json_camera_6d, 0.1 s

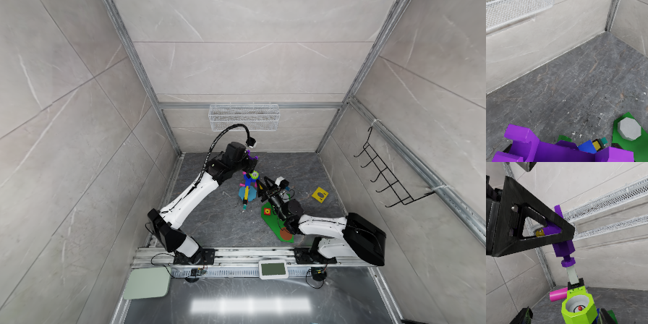R 94 90 719, -51 -80 32, 75 -23 62, 53. L 37 -16 728, 49 -20 85, 81 47 -36, 69. Camera 910, 0 -65 -76
{"right": {"position": [0.094, 0.090, 0.719], "rotation": [0.426, -0.554, -0.715, 0.749, -0.226, 0.622], "gripper": 0.053}, "left": {"position": [0.037, -0.016, 0.728], "rotation": [0.328, -0.859, -0.392, 0.806, 0.472, -0.359], "gripper": 0.069}}

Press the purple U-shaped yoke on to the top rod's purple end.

{"right": {"position": [0.094, 0.090, 0.719], "rotation": [0.427, -0.554, -0.715, 0.749, -0.227, 0.623], "gripper": 0.054}, "left": {"position": [0.032, -0.021, 0.716], "rotation": [0.301, -0.861, -0.410, 0.815, 0.455, -0.358], "gripper": 0.028}}
